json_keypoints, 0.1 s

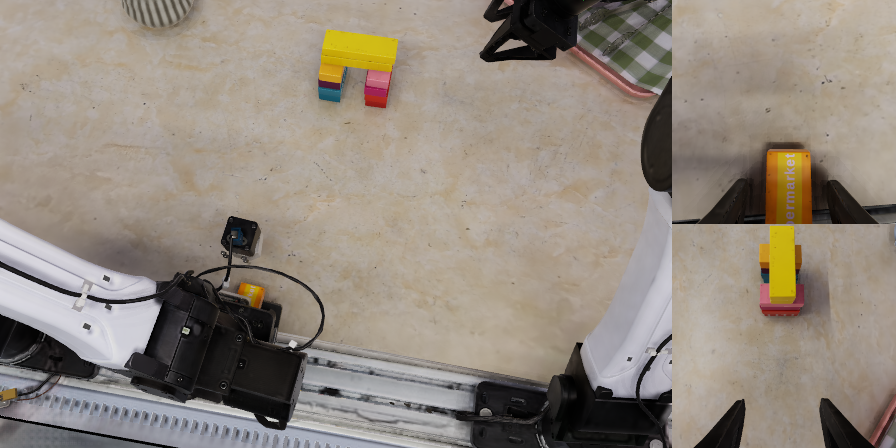R 404 -167 144, 3 55 -84, 100 -1 2, 52. L 71 63 17, 53 -6 -84, -9 -100 1, 53. Camera -111 -66 717, 40 6 -92, 17 -99 1
{"right": {"points": [400.9, -233.0, 243.9, 367.8, -166.8, 142.8, 440.1, -167.6, 144.5]}, "left": {"points": [7.0, 69.5, 118.5, 67.6, 26.0, 17.6, 74.1, 99.2, 16.7]}}

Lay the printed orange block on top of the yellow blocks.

{"right": {"points": [388.9, -245.3, 251.4, 354.4, -178.7, 150.7, 428.2, -179.0, 152.3]}, "left": {"points": [7.0, 69.5, 118.5, 67.5, 25.7, 17.5, 74.1, 99.6, 16.7]}}
